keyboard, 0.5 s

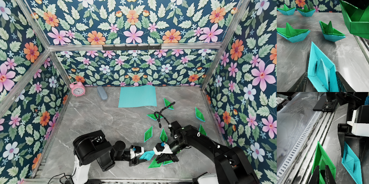R 80 786 197, -75 53 -40, -34 22 92, 9. L 9 878 246, 94 34 7, 8 0 -100, 49. Camera 910, -2 76 65, 100 3 0

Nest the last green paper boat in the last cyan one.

R> x1 L> r1 x2
